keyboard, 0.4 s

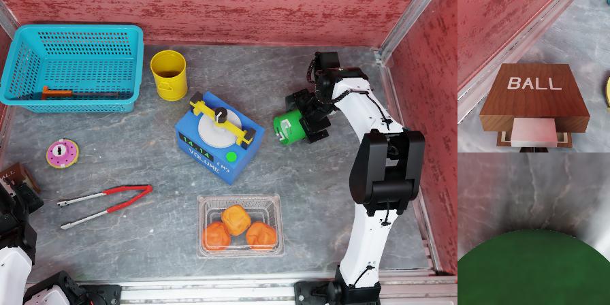R 240 811 436, -22 97 7, 43 15 -89, 90. L -461 776 219, -48 65 59, 78 0 63, 0. Camera 851, 5 92 39, 100 -6 0

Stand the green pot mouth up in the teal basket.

R> r1 w1 x11 L> a21 r28 w27 i1
